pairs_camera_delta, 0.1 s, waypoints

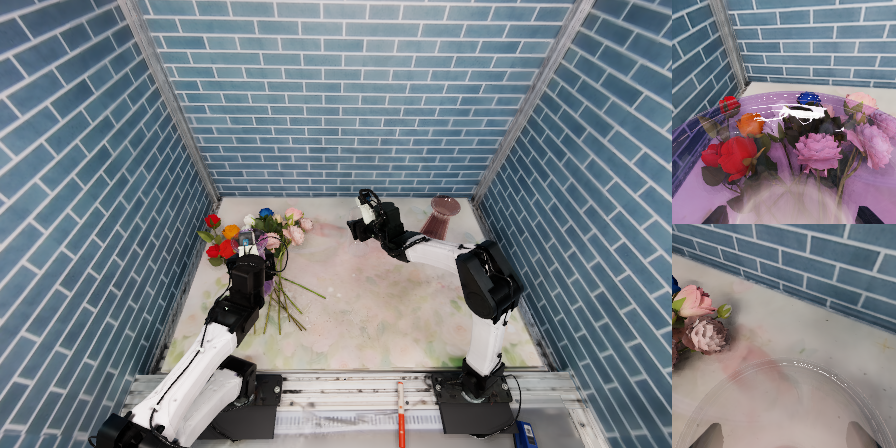R 77 -14 954, -46 -30 84, 86 -38 34, 68. L -238 84 782, -25 -49 83, 97 -12 22, 69. Camera 876, 1 -65 -76

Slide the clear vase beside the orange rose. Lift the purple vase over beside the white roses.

R: position x=-13 y=-7 z=+2 rotation rx=+3.5 ry=-2.6 rz=+0.5 grip=-42 | L: position x=-42 y=-31 z=-33 rotation rx=+9.1 ry=-3.5 rz=-7.1 grip=-42
